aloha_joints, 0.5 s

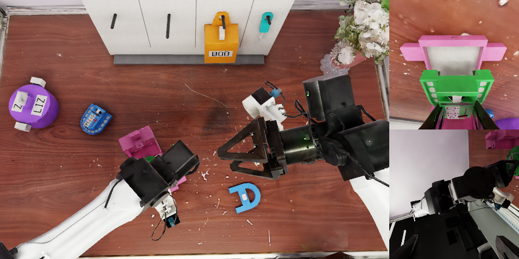R joints 18 85 83 -64 -71 35, 242 -68 314, -14 95 -29, -14 -31 -94, 90. L joints -48 98 68 -56 -15 107, 243 98 75, 23 11 -97, -43 90 0, 33. Camera 159 2 859, 24 -1 -97, -2 -100 1
[-0.841, 1.706, 1.192, -0.972, -0.265, 1.868, 0.35, 0.317, 1.479, 1.444, -1.115, -1.238, 0.612, 0.93]

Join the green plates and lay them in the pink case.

[-0.870, 1.715, 1.185, -0.961, -0.282, 1.847, 0.00, 0.317, 1.479, 1.443, -1.113, -1.238, 0.614, 0.94]
